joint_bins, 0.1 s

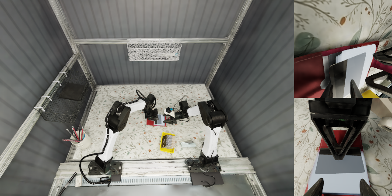R joints 9 117 52 2 -58 -60, 340 -101 25, 9 88 -47, 100 -10 0, 52. L joints -36 129 93 -40 26 -36, 340 -32 23, -9 -49 -87, -3 -87 49, 26. Camera -148 42 876, 64 -1 -77, -2 -100 -1

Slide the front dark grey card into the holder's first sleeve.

128 129 127 130 128 128 139 130 127 123 135 134 131 55
